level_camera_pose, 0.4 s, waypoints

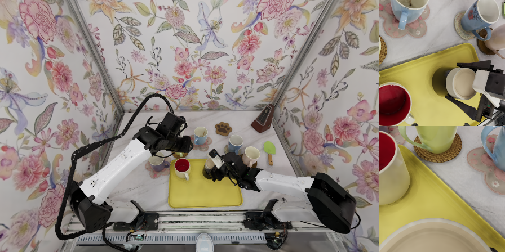R 112 765 391, -58 61 54, 68 0 73, 77. L -7 593 397, 50 78 37, 86 -41 -29, 32. Camera 860, 0 75 66, 100 0 0
R528691348442561554568500573077 L498648349550578537586459471032

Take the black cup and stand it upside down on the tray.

R528693348442561554568500574036 L498648349551577537586458471031
